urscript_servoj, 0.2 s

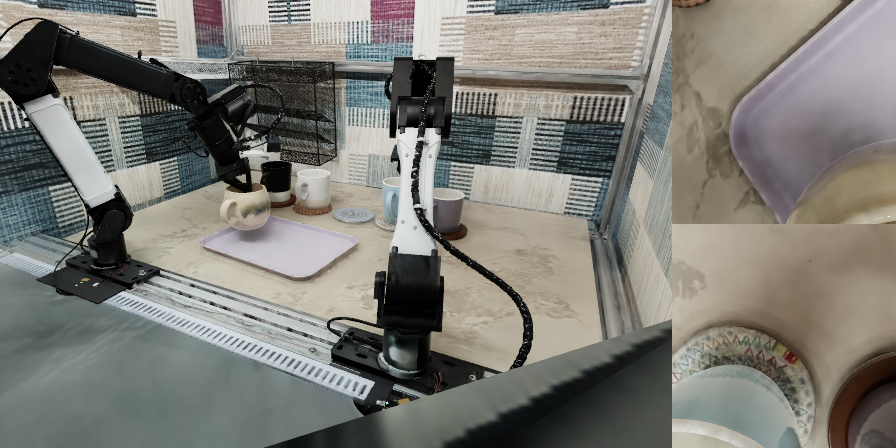R joints 18 132 127 -66 2 6, 501 -154 108, 30 5 -95, 19 -98 0, 25. L joints -32 71 50 -41 -12 19, 271 174 116, 48 -8 -87, -66 -68 -30, 9. Camera -446 -425 395, 82 42 -38, 46 -89 0
servoj([0.3102, 2.3045, 2.2088, -1.1553, 0.0411, 0.1064]) # right
rq_move(187) # right
servoj([-0.5599, 1.2452, 0.8720, -0.7074, -0.2012, 0.3251]) # left
rq_move(231) # left

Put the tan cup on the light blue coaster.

servoj([0.3121, 2.3113, 2.2781, -1.2106, 0.0469, 0.1064]) # right
rq_move(168) # right
servoj([-0.5900, 1.5025, 1.0850, -0.6470, -0.2149, 0.3001]) # left
rq_move(255) # left
